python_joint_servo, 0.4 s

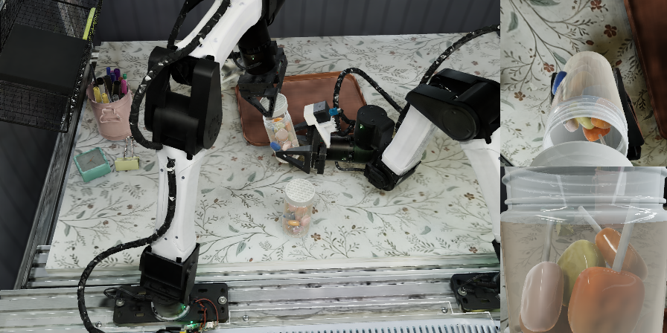R joints 37 131 50 79 -43 -1, 318 84 72, 18 98 -2, 98 -18 -1, 54. L joints -24 112 113 -89 16 -98, 322 113 187, -6 -24 -97, 96 -28 0, 55. Camera -399 182 861, 64 -3 -77, -4 -100 0
right.servo_j([0.651, 2.292, 0.870, 1.387, -0.744, -0.018])
right.gripper.move(0.054)
left.servo_j([-0.423, 1.956, 1.979, -1.558, 0.272, -1.710])
left.gripper.move(0.055)

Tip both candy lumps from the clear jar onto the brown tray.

right.servo_j([0.633, 2.275, 0.882, 1.329, -0.724, -0.076])
right.gripper.move(0.013)
left.servo_j([-0.269, 1.679, 1.521, -1.407, 0.256, -1.496])
left.gripper.move(0.014)
